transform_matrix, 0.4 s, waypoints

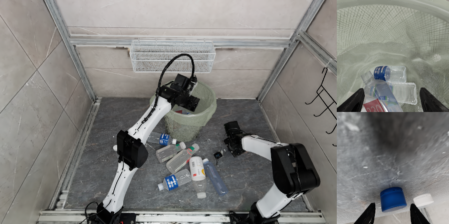R 355 -298 27, 38 -30 -88, 85 48 20, 49. L 497 -40 240, 54 -46 -71, -60 -80 6, 77. Camera -115 74 874, 65 -1 -76, 0 -100 1
right matrix: -0.358 0.854 0.376 0.355 0.823 0.479 -0.304 -0.298 -0.440 0.201 -0.875 0.027; gripper: 0.049
left matrix: 0.597 -0.596 0.536 0.497 -0.390 -0.800 -0.455 -0.040 0.701 0.063 -0.711 0.240; gripper: 0.077

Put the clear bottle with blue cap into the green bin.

right matrix: -0.358 0.854 0.377 0.355 0.823 0.479 -0.304 -0.298 -0.441 0.202 -0.875 0.067; gripper: 0.050
left matrix: 0.523 -0.630 0.574 0.477 -0.389 -0.776 -0.497 -0.020 0.759 0.036 -0.651 0.290; gripper: 0.079
